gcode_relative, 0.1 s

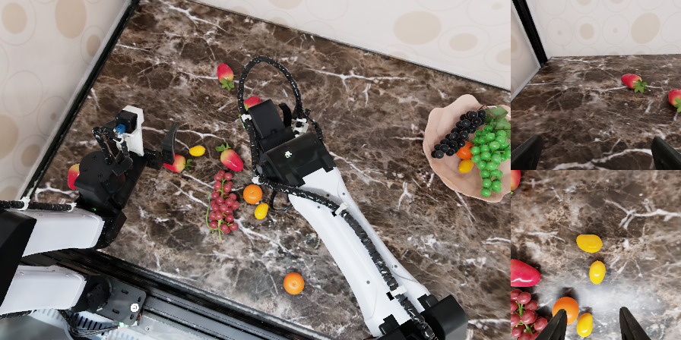R 357 22 106, 29 2 -96, 2 -100 -2, 47. L 363 317 106, 97 7 -23, 6 -100 -7, 94. Camera 156 14 748, 27 9 -96, 33 -94 0

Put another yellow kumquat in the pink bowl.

T1 G91 G1 X0.1 Y0.2 Z-0.3 A0.0 B0.0 C-0.1 S46.4
